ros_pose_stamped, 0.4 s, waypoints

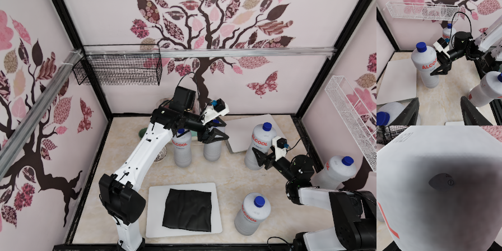R 375 -211 201, 85 52 -3, 52 -85 -2, 77. L 324 -27 369, 2 -91 -42, -100 -3 1, 54. Camera -128 87 918, 66 1 -75, -1 -100 -2
right_pose: {position: {x: 0.3750, y: -0.2113, z: 0.2009}, orientation: {x: -0.694, y: -0.188, z: -0.667, w: 0.194}}
right_gripper: {position: 0.0767}
left_pose: {position: {x: 0.3244, y: -0.0270, z: 0.3687}, orientation: {x: 0.605, y: -0.585, z: 0.384, w: 0.381}}
left_gripper: {position: 0.0541}

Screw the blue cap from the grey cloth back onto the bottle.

right_pose: {position: {x: 0.3947, y: -0.2662, z: 0.2304}, orientation: {x: -0.677, y: -0.046, z: -0.732, w: 0.056}}
right_gripper: {position: 0.0366}
left_pose: {position: {x: 0.3272, y: -0.0280, z: 0.3641}, orientation: {x: 0.609, y: -0.584, z: 0.378, w: 0.381}}
left_gripper: {position: 0.0545}
